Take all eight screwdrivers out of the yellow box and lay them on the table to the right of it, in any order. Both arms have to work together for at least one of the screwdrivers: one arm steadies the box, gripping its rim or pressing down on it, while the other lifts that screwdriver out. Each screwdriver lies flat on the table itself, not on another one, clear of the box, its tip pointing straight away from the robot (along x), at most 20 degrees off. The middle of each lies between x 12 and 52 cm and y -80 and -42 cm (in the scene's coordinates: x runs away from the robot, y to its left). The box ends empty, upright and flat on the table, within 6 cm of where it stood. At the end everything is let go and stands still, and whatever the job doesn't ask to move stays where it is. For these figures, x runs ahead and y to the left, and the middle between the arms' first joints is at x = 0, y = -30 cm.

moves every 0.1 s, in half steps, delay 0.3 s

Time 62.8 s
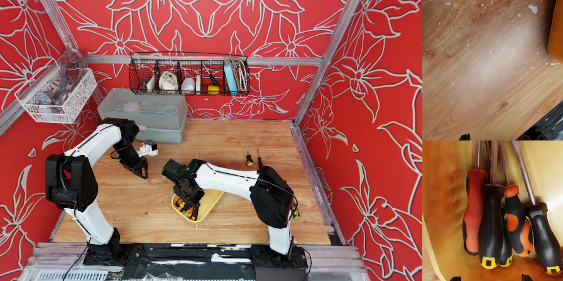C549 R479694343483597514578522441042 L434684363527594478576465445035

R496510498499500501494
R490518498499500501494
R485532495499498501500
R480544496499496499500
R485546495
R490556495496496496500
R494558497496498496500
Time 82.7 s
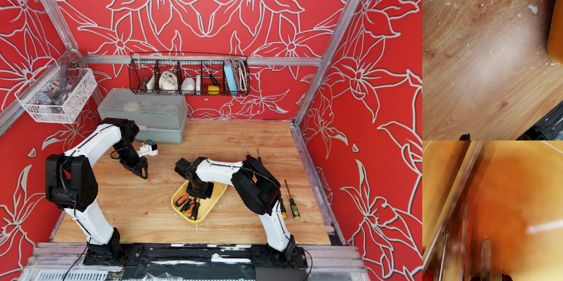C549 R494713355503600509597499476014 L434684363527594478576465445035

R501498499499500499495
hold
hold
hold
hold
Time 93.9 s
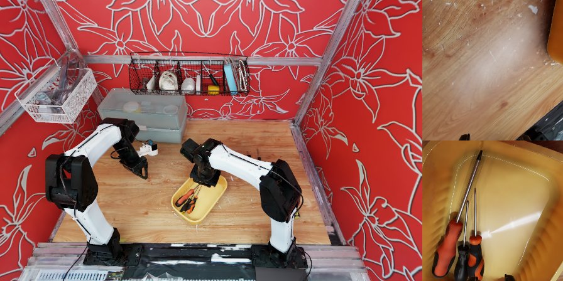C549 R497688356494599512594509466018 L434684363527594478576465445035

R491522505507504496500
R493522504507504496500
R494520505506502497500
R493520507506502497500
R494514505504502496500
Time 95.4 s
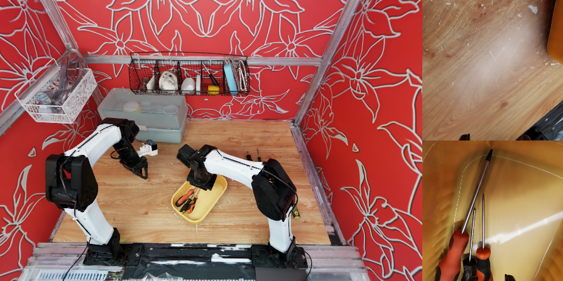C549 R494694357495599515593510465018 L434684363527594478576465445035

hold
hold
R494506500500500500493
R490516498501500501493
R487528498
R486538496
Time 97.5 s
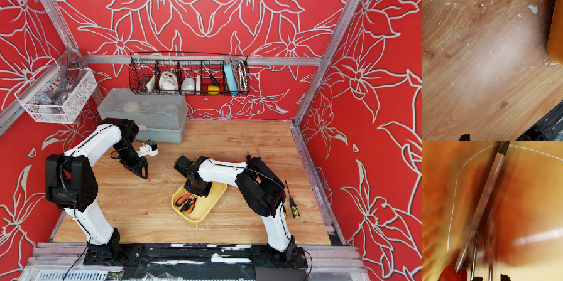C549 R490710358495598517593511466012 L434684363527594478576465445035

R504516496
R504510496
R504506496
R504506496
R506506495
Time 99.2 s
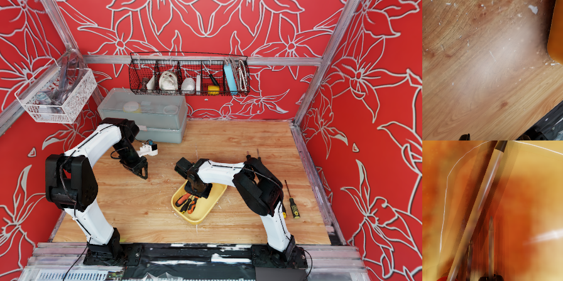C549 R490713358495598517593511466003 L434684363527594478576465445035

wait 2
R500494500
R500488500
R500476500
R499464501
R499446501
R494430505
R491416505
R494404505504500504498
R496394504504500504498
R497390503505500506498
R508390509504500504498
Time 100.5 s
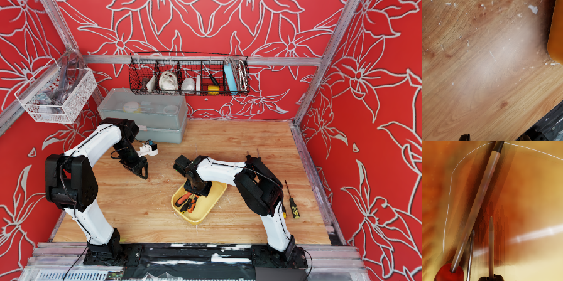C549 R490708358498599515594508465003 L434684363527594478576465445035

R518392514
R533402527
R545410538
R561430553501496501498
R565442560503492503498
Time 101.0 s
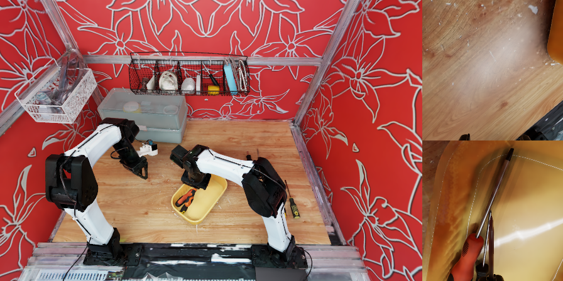C549 R489694360497599516593509466003 L434684363527594478576465445035

R563456564503484503498
R560464564503480503498
R549466558501478504498
R547470560501478504498
R548480562500476503498
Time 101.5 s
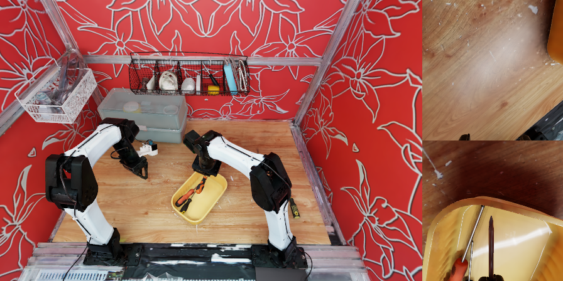C549 R501690371500599515594506465003 L434684363527594478576465445035

R552490566499476501498
R539494549499480501498
R539494549499480501498
R540490553499478501498
R546490566500478503498
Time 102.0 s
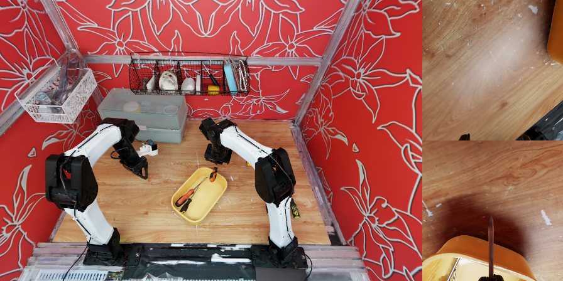C549 R514688384500599515596504474003 L434684363527594478576465445035

R542490556500484503498
R544494552500482500498
R541494552500480500498
R548494562500478500498
R556506568499478501498
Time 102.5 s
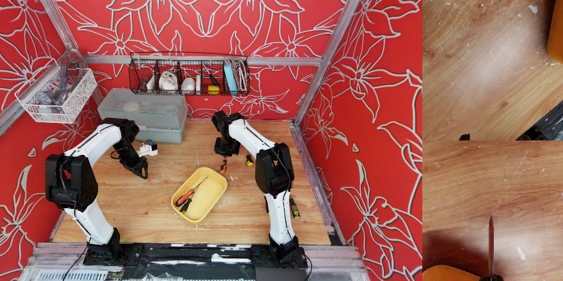C549 R523690394501599514598502481003 L434684363527594478576465445035

R560514567499480501498
R546514548499480501498
R535526539499480501498
R529536538499480501498
R518526535503484503498
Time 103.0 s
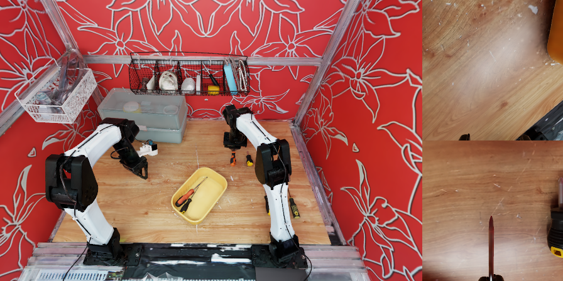C549 R534694407502599513599499490003 L434684363527594478576465445035

R517534533504488504498
R513532532505490506498
R510538526505492506498
R509534519503494506498
R506534513501496504498
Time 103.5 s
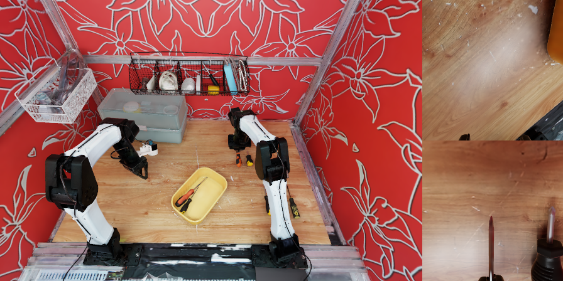C549 R539702411503599512600497498003 L434684363527594478576465445035

R502526514503498506498
R501524513503498506498
R502524511503498506498
R504522510503498506498
R502520509503498506498
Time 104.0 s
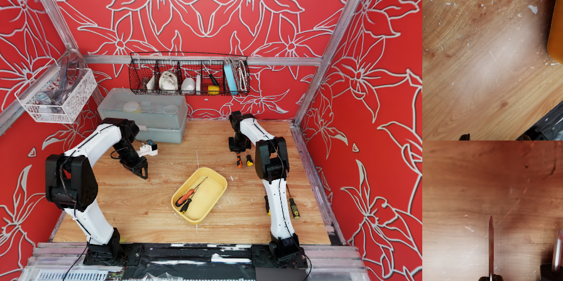C549 R540709413503599512600497499003 L434684363527594478576465445035

R502518509503498506498
R502518509503498506498
R502514509
R502510509
R504504507
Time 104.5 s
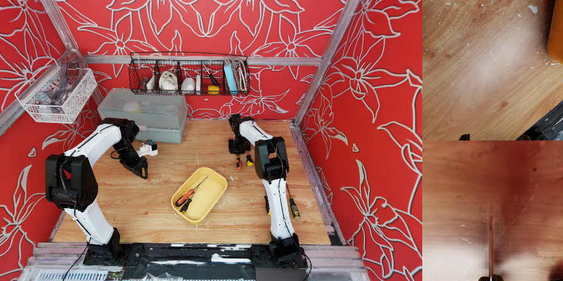C549 R540712413503599512600497500003 L434684363527594478576465445035

R504502507
R504500504
R504500504
R503500503
hold
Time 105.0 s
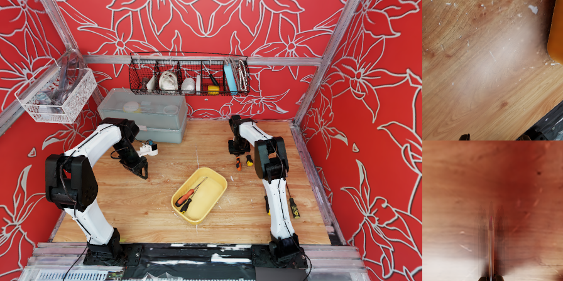C549 R540714413503599513600497500003 L434684363527594478576465445035

hold
hold
hold
hold
hold
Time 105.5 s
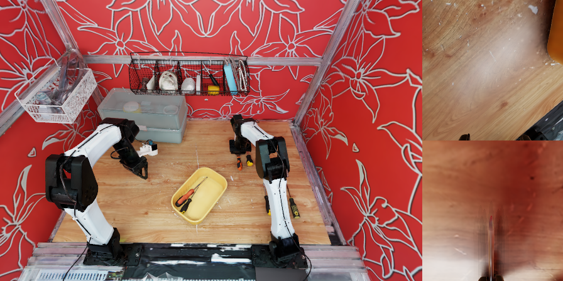C549 R540714414501599513600499501003 L434684363527594478576465445035

R500498500500500500535
R503496500500500500535
R500480500500500500523
R500462500
R500436500
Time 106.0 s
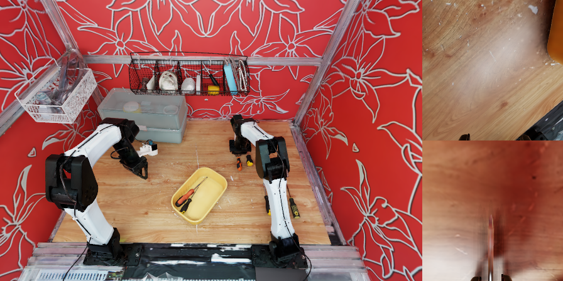C549 R540714414501599513600499501036 L434684363527594478576465445035

R497412503
R492394494501504501500
R488386481
R476390462494508503500
R469394447493512504500
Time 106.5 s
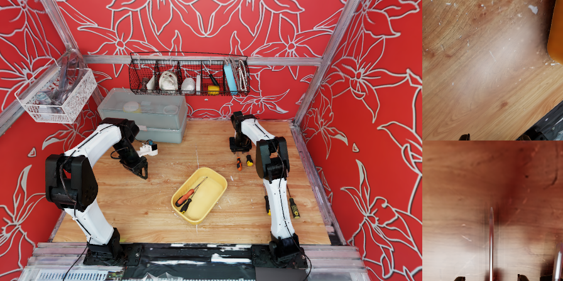C549 R540708414501599513600499501036 L434684363527594478576465445035

R454408431494514505500
R443416419494516505500
R454428434497516506500
R454442434498518507500
R454458431495520507500
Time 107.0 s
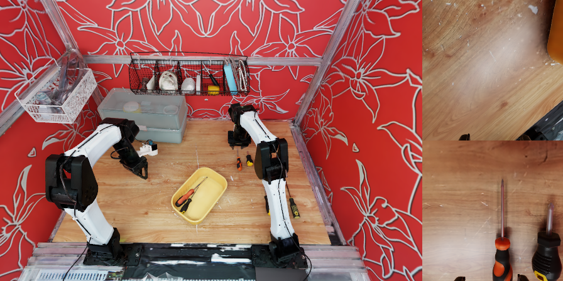C549 R534694408500600508600500496036 L434684363527594478576465445035

R450466424495520507500
R441460426500520508500
R436458426501520510500
R436458429502522509500
R453460451505520509500
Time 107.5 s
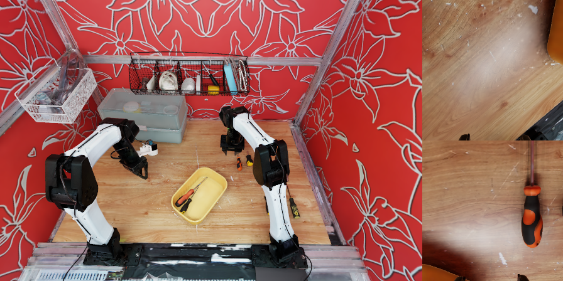C549 R526691396499600503599501489036 L434684363527594478576465445035

R454466450502520509500
R452466447502520509500
R445466434500522508500
R453466445502518509500
R452464444502518509500
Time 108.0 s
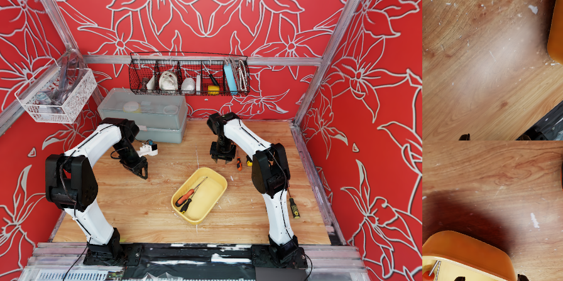C549 R515689383496600499598504481036 L434684363527594478576465445035

R452466444501520510500
R447466435500522508500
R456468445500518508500
R453468442501518510500
R453468440501520510500
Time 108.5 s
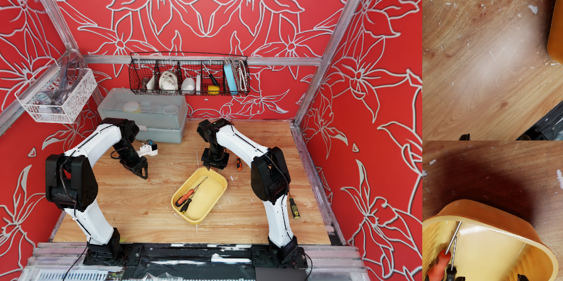C549 R506688372494600497596505473036 L434684363527594478576465445035

R447468432500522508500
R456466448500518508500
R455468447500518508500
R456470443500520508500
R459470443500520508500
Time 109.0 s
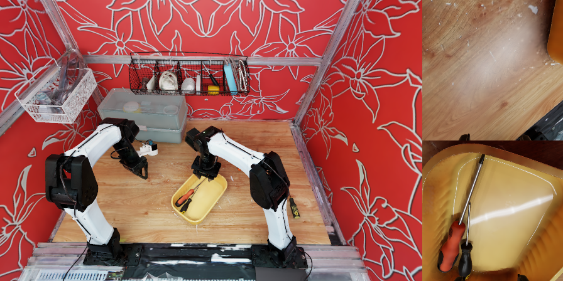C549 R496687360491599494594506466036 L434684363527594478576465445035

R452470435500518508500
R449470435500518508500
R455482444501516507500
R460492450501514507500
R477490469503512506500
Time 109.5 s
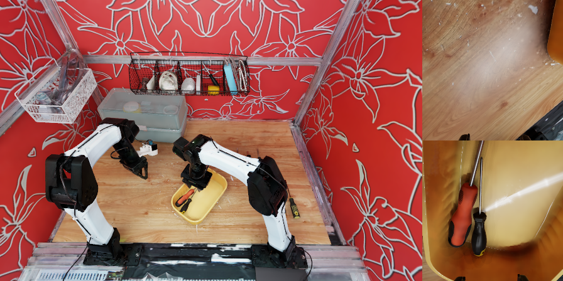C549 R486687348488599492591508459036 L434684363527594478576465445035

R484496482503510506500
R488500492505508506500
R489506491505506506500
R488504489504504504500
R489492494505502506500
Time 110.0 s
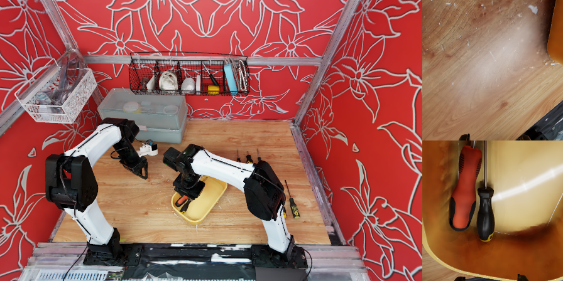C549 R481690341487599491589508455036 L434684363527594478576465445035

R489490497505502506500
R494496497
R496500496
R495502494
R493502495
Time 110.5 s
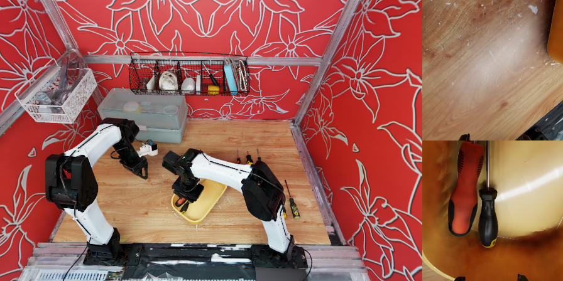C549 R479693341486599492589509455036 L434684363527594478576465445035

R495498494
R496494496
R497492494
R499490496
R500490494
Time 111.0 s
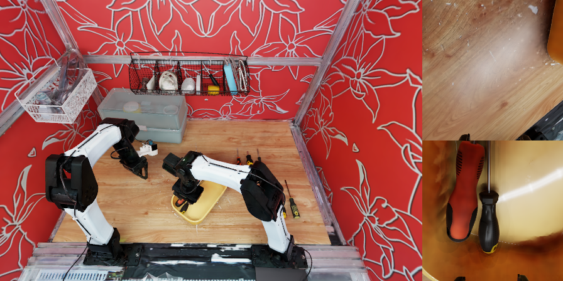C549 R479696340485599492589510455036 L434684363527594478576465445035

R500490494
R500490494
R501490499
R503492500
R504492502
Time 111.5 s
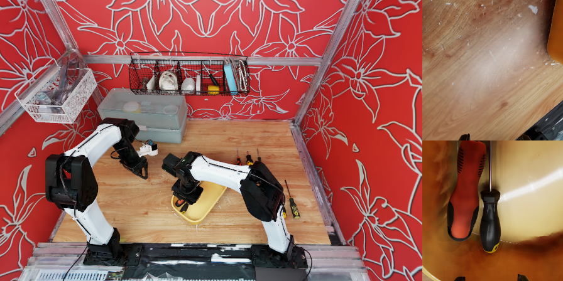C549 R478696340484598492588510454036 L434684363527594478576465445035

R504492502
R504492502
R503496500
hold
hold
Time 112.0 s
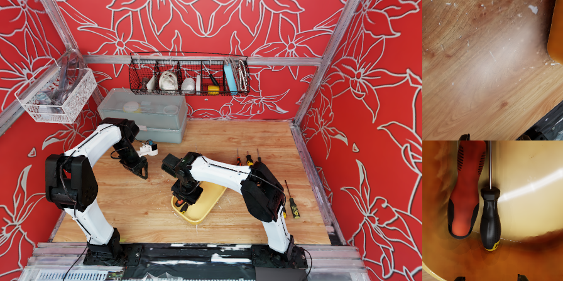C549 R478695340484599493588511454036 L434684363527594478576465445035

hold
R499510499499500499494
R496520498499500499494
R493532495
R489544497
R485552498
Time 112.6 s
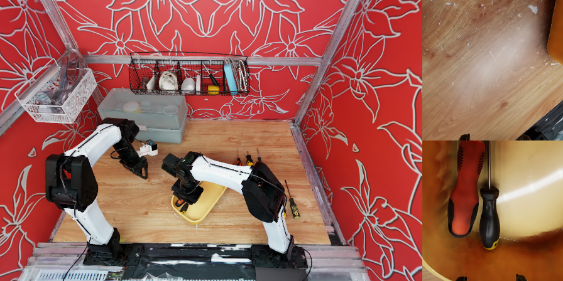C549 R479695340485599493588511454031 L434684363527594478576465445035

R482556500
R482560500
R482564500
R483552502
R484546503
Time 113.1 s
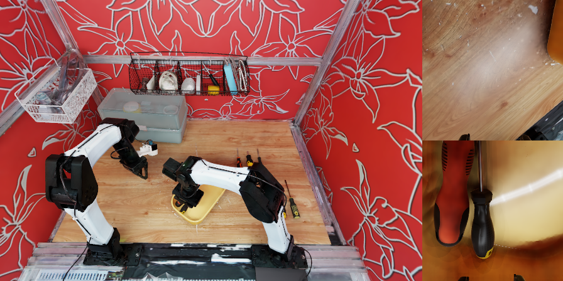C549 R479700338485599493588510454031 L434684363527594478576465445035

R486542505
R489544502
R490546501
R490546498
R492546500
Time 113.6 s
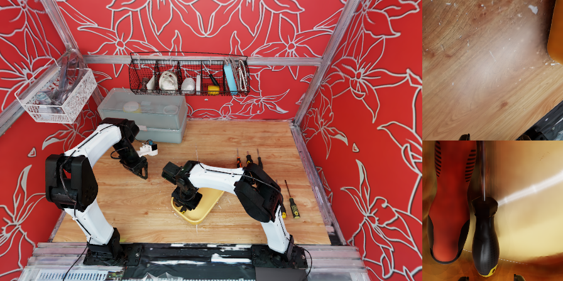C549 R477705338484599494588511454031 L434684363527594478576465445035

R492540500
R493540501
R492542500
R494540500
R496536498
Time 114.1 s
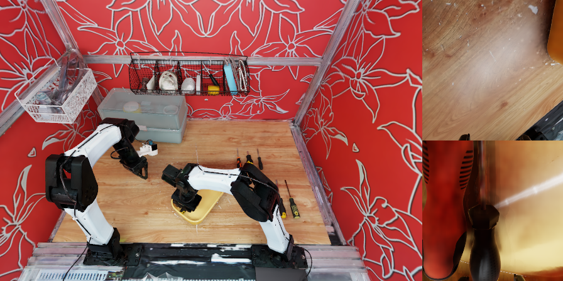C549 R477708338484599494588511454031 L434684363527594478576465445035

R497530500
R496528501
R497528500
R497524500
R499512499
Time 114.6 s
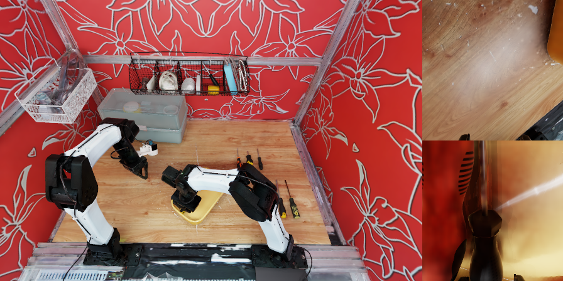C549 R476710338484599494588511454031 L434684363527594478576465445035

hold
hold
hold
R499500499500498500469
R499500499500498500469
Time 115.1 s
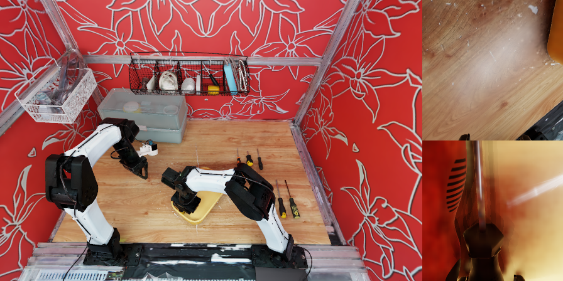C549 R476713338485599493588510454031 L434684363527594478576465445035

R500500500500498500477
R500500500500498500477
R501500501500500500477
hold
hold
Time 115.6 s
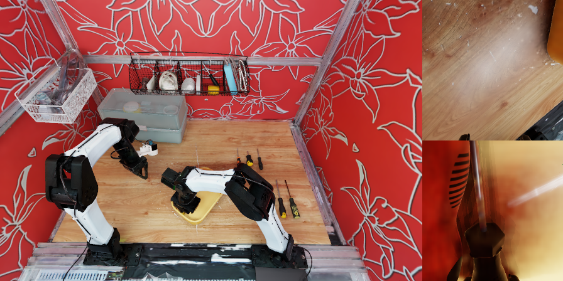C549 R475713338485599493588510454023 L434684363527594478576465445035

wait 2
R503494503
R504488504
R507476507
R511464509
R514446512
R515430516
R512412519503498506490
R509398519504498507490
R506392513502498509490
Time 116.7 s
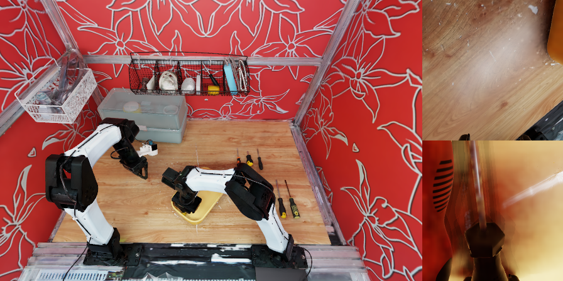C549 R478713338488599492589507454023 L434684363527594478576465445035

R505392509504498507490
R514394504503498506490
R524394500
R541400501
R554406500
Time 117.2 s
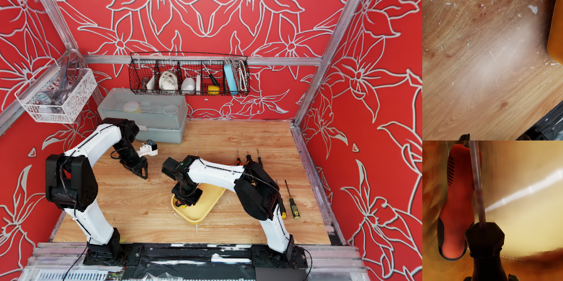C549 R478700341487599493589509454023 L434684363527594478576465445035

R569422499500496503490
R578438497500492503490
R591462493499488501490
R598478489496482498490
R577484490497482500490
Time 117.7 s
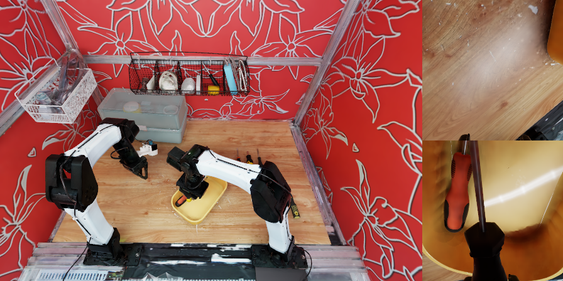C549 R487686342486599494589510455023 L434684363527594478576465445035

R574484492499480501490
R577484493500478503490
R588486493500476503490
R591484493500476503490
R591486493501474501490
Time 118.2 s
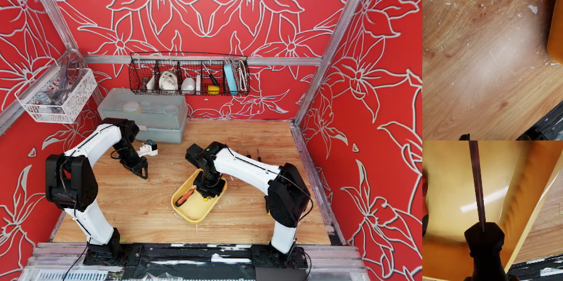C549 R502687341490599490592505461023 L434684363527594478576465445035

R592488492500474500490
R566488492501478501490
R568488492501478501490
R574490492503476500490
R591492493501476499490
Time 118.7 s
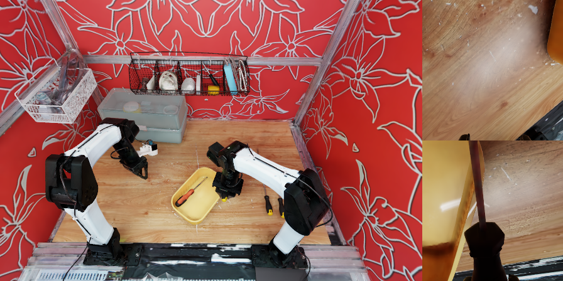C549 R519687341492599488595504470023 L434684363527594478576465445035

R595498492500474497490
R594504491500472497490
R577506490500474497490
R573516491501474499490
R570526494503472497490
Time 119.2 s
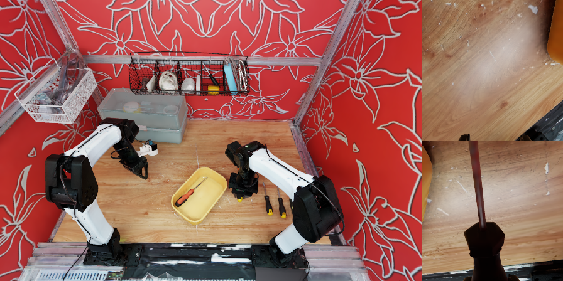C549 R535689342495599486598503480023 L434684363527594478576465445035

R550520495504478499490
R540532502506478500490
R534544507507478502490
R528538507507484502490
R521542508507488502490
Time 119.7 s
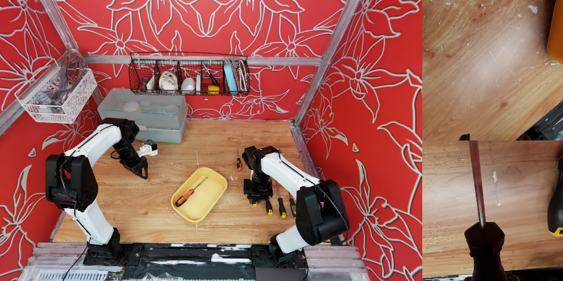C549 R549696339500598483600499492023 L434684363527594478576465445035

R509540513508490503490
R509546510506492503490
R507532510504496502490
R502524511507496502490
R499520511507498502490
